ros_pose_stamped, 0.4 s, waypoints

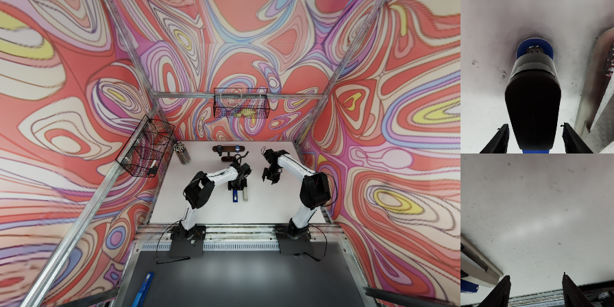R 283 -193 101, -15 7 -99, -38 -92 -1, 52. L 254 25 42, -1 0 -100, -1 -100 0, 51. Camera -108 64 896, 62 0 -78, 0 -100 0
right_pose: {position: {x: 0.2826, y: -0.1932, z: 0.1008}, orientation: {x: -0.978, y: 0.193, z: 0.079, w: 0.021}}
right_gripper: {position: 0.0522}
left_pose: {position: {x: 0.2542, y: 0.0253, z: 0.0419}, orientation: {x: -1.000, y: 0.004, z: 0.004, w: 0.000}}
left_gripper: {position: 0.0509}

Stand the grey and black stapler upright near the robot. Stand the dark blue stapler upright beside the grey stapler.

right_gripper: {position: 0.0519}
left_pose: {position: {x: 0.2539, y: 0.0258, z: 0.1010}, orientation: {x: -1.000, y: 0.004, z: 0.004, w: 0.000}}
left_gripper: {position: 0.0521}
